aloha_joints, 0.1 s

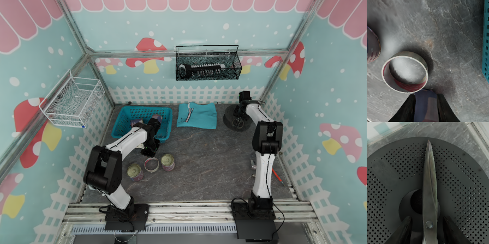R joints -2 134 115 -42 12 23, 565 -363 80, 44 -23 -86, -48 -88 -1, 37. L joints -20 95 67 -59 0 -90, 281 204 83, 3 -1 -100, 94 -33 3, 30. Camera -118 42 881, 62 -1 -79, -1 -100 1
[-0.345, 1.666, 1.165, -1.035, 0.001, -1.565, 0.32, -0.029, 2.344, 2.000, -0.738, 0.205, 0.407, 0.40]

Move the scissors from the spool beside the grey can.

[-0.345, 1.666, 1.165, -1.035, 0.001, -1.565, 0.32, -0.029, 2.344, 2.000, -0.738, 0.205, 0.404, 0.36]
